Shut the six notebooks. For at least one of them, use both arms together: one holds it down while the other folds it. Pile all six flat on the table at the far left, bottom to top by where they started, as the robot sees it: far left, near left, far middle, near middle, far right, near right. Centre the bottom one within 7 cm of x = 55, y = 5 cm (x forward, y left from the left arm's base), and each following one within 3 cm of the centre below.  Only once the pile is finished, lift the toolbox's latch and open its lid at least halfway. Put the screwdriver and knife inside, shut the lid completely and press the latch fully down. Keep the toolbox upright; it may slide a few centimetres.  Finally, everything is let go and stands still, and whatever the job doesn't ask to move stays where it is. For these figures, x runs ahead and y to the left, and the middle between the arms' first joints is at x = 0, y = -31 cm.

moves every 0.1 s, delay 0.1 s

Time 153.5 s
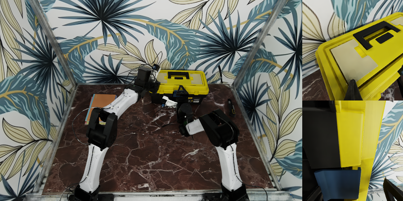C551 R544687421503493600499400493094 L511679430550549572582500443000

R499466491506500505500 L494553482483502508500
R499467486506500505500 L494524489491501504500
R499468482506500504500 L494494496498501501500
R499468480507501503500 L477483496499493500500
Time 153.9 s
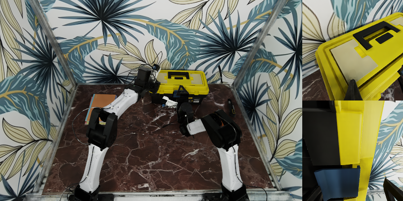C551 R544686420503496600499400496095 L511679430550549571582500443000

R499470480507501503500 L460473496499487500500
R499467482509501503500 L439473496499480500500
R499465483510501502500 L423472499501476499500
R499468487510501502500 L424472502502477499500
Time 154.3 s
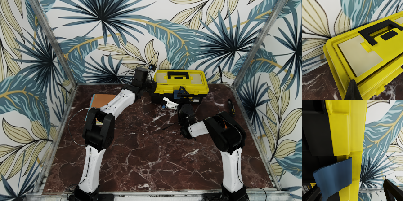C551 R544683416502496600499400496095 L506678429547550573585499447000

R499472490510501501500 L433470505504481499500
R498479492508501501500 L462458506508488497500
R498486493506501500500 L484446503511494496500
R498484495505501500500 L496440502513497495500
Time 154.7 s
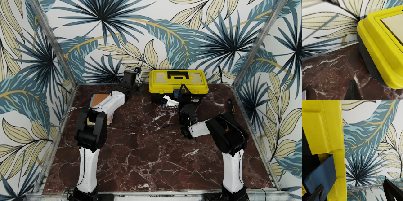C551 R544676414503488599500401488095 L484686429529559576593500465000

R498479497504501500500 L499440501513498495500
R498466503505501500500 L500441501512499495500
R498455509506500500500 L500443502512499495500
R498444516507500500500 L500447502512499495500
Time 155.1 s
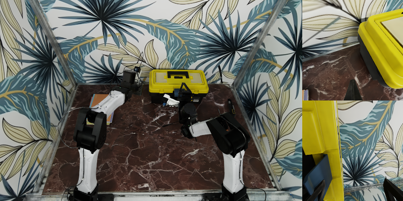C551 R544672414503486599499401486095 L483683429528557577594500466000

R499440519508500500500 L500457503510499496500
R499444522507499500500 L501472504507499497500
R499452523506499499500 L501487504504500499500
R499460524504499498500 L501498502
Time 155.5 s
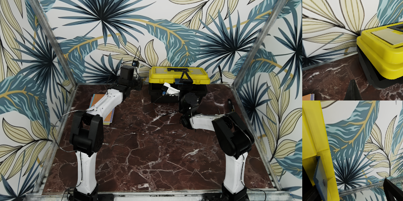C551 R544655421504478597501402478095 L483671429530549582594499466000

R499465524504499498500 L501502501
R499473525503499498500 L501502501
R498479525503499498500 L500503501
R497489526 L500503501
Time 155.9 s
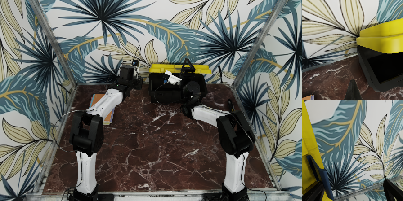C551 R545641428504472596502404472095 L483671429530548583594499467000

R496497525500499497500 L500503501
R496501524499500497500 L501503500
R495503524499500497500 L501503500
R496504523499500497500 L500503500
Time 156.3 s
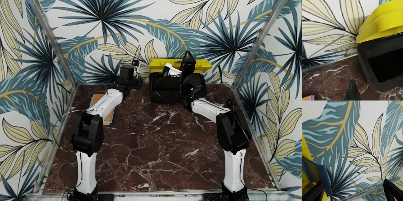C551 R545634434505469595502405468095 L483670430530548583594499467000

R496504523499499497500 L500503501
R496506523499499497500 L500503500
R496507523499499497500 L500503500
R496510522498499497500 L500503500
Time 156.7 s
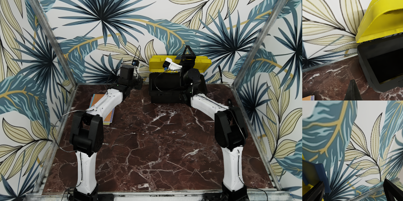C551 R545630439504466594502406466095 L483670430530548583594499467000

R495514522497500496500 L500503500
R495519521495500496500 L500503500
R495525521494500496500 L501503500
R494531518492500495500 L500503500
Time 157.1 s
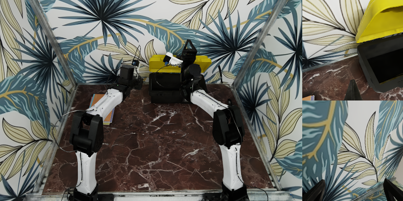C551 R545624443505461592502408460095 L483670430530548583594499467000

R494534516492500495500 L500503500
R494537509491500496500 L500503500
R494540503490500496500 L500503500
R493543492484500496500 L500503500
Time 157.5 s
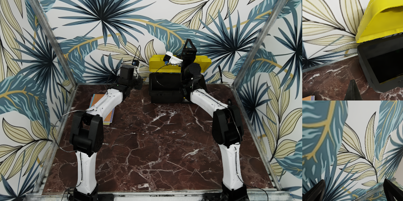C551 R545624443504460592502408460095 L483670430530548583594499466000

R493544483477500497500 L500503500
R495539470466501498500 L500503500
R492535460458500499500 L500503500
R492528468466500500500 L501503500
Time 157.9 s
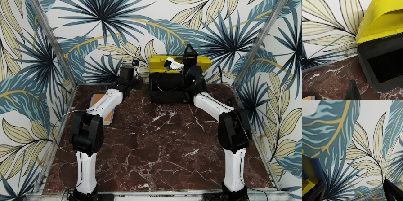C551 R546630437503477597500403477095 L483671430530548583594499466000

R494526482477501500500
R497537497484502498500
R495546505485502497500
R494540505488501497500
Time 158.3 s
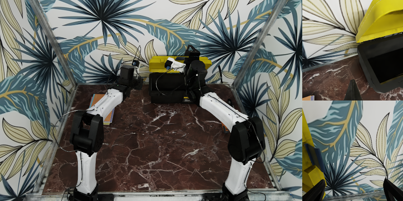C551 R546626429503491600502400491095 L483671430530548582594499466000

R494536505490501497500
R494531504492500498500
R494524503495500498500
R496514502497500499500
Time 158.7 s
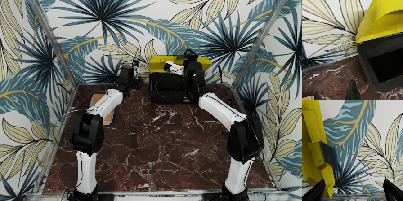C551 R545634430504500600500400500095 L483671430530548582594499466000

R498502501
R500495500
R501493500
R501493500
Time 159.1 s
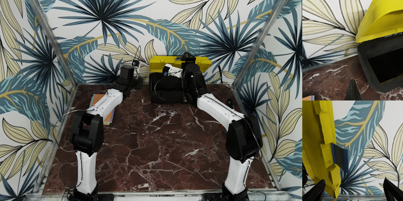C551 R544638430504503600499400503095 L483671430530548582594499466000

R509500492500502504495
R517506485498504508495
R533518471494509515486
R548517459492513521488
R557515453491516526484
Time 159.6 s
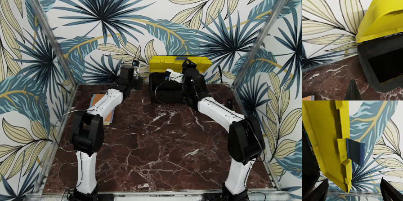C551 R547648425507511599506401511082 L483671430530548582594499466000

R560517452491518529490
R562527455489520530487
R559539456486520531491
R556546456484520531490
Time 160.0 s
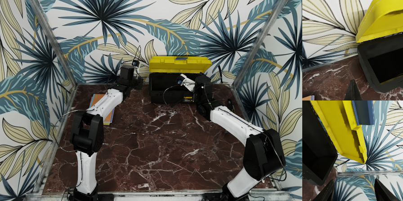C551 R564655411519526595534408518063 L483671430530548582594499466000

R555549455483520532494
R552550455483520533494
R549551455483519534500
R545554456482519535500
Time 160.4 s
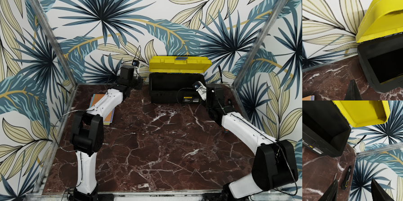C551 R580668400528545585560423521054 L483671430530548582594499466000

R542556456482518536500
R538557457481518537500
R535558457481518537500
R531558460481518538500
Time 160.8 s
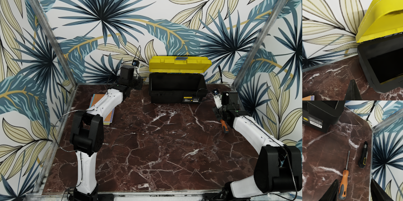C551 R599686387526570566588454514053 L483671430530548582594499466000

R528563462481518539500
R519559467482514535500
R510549471485511530500
R498528481491505521500
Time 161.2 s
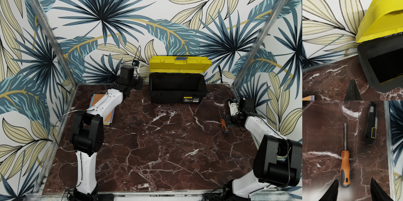C551 R614704378514587548599486497053 L483671430530548582594499466000

R492513489495501513500
R490504494498499508500
R493501495498499505500
R495501495498499504500
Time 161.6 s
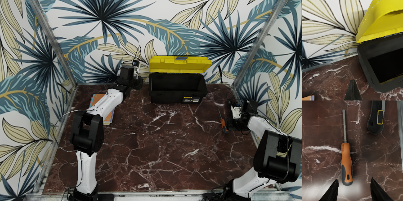C551 R614708375506590544600497494053 L483671430530548582594499466000

R495501494498499504500
R497501496499499503500
R498500497
hold
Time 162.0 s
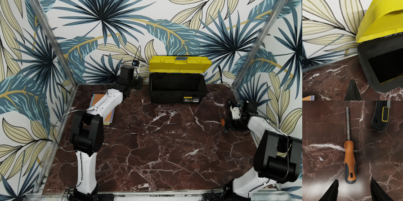C551 R612709374502590543600500495053 L483671430530548582594499466000

hold
hold
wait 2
R499515505500495499500
R498532510500490499500
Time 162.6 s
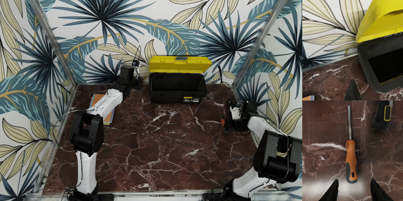C551 R612709374501591543600501495053 L483671430530548582594499466000

R498541513500490500500
R498542514500493500500
R500528514502496499500
R501517515505498498500
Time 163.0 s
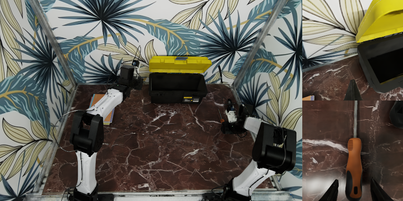C551 R611720375497592539600502502053 L483671430530548582594499466000

R500510512504498498500
R500508508503498499500
R500506505501499499460
R499505504501499500460
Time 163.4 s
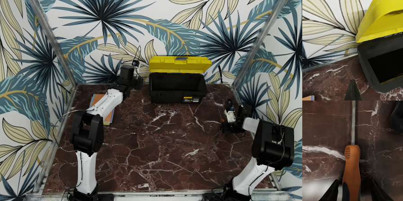C551 R611722378498591542600501502043 L483671430530548582594499466000

R498506503500499500467
R499506503500499500474
R499505502500499500474
R499505500499499500474
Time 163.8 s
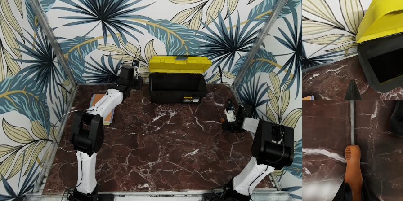C551 R612722379498590544600501503027 L483671430530548582594499466000

R498492496
R496479493
R492453492
R487427493
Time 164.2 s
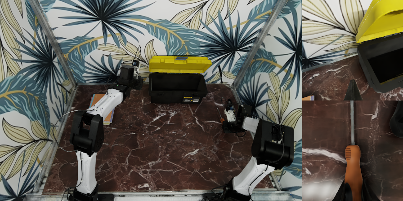C551 R611722378497591542600502503027 L483671430530548582594499466000

R481407509505494496490
R475403520508489493490
R468416526507481490490
R466428527506476488490
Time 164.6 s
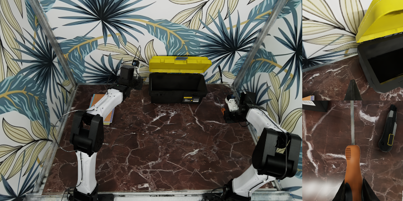C551 R605697384497588547599498512027 L483671430530548582594499466000

R464438533507470485490
R464447539509467483490
R463463541509464482490
R462473542510462481490
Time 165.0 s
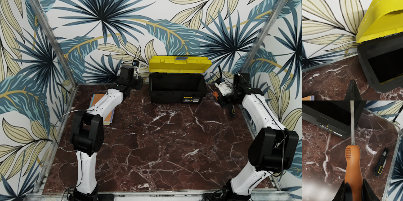C551 R593679398492584554590482540027 L483671430530548582594499466000

R463481542512461481490
R461485543514460481490
R460486543516459482490
R459482546518458482490
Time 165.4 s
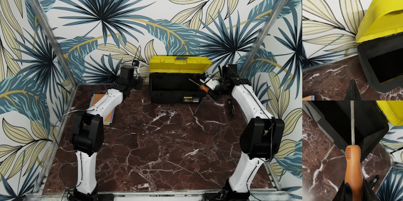C551 R581678411485582555563465569027 L483671430530548582594499466000

R459479547520458483490
R459478546520457483490
R465480537518463486490
R470483527514469488490
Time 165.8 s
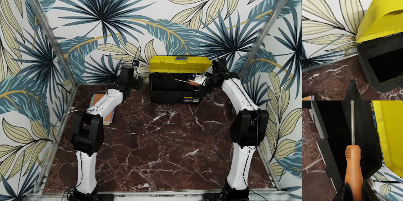C551 R570678427475577559525446581027 L483671430530548582594499466000

R480486511509480493490
R487486502505488496490
R492486497503493499490
R493485498503496500490
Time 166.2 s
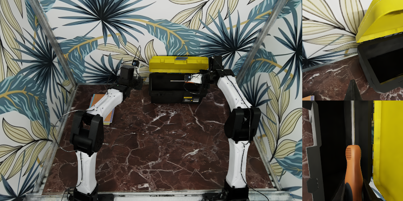C551 R566678432470575559505439579027 L483671430530548582594499466000

R493485499503497501490
R494485499503498502490
R494486499503498502490
R496488499
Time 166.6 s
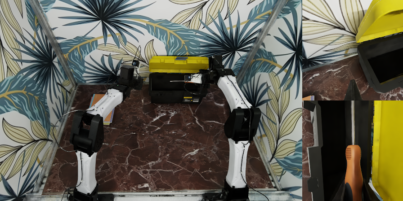C551 R565677431469575559502439579027 L483671430530548582594499466000

R497489499
R499490500
R500490500
R501491500
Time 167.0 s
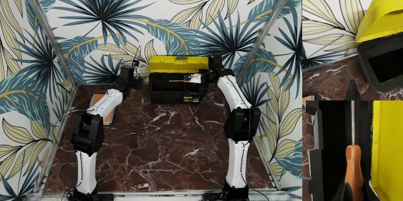C551 R564677431467574559502438579027 L483671430530548582594499466000

R501492499
R501494499
R501494499
R501495499
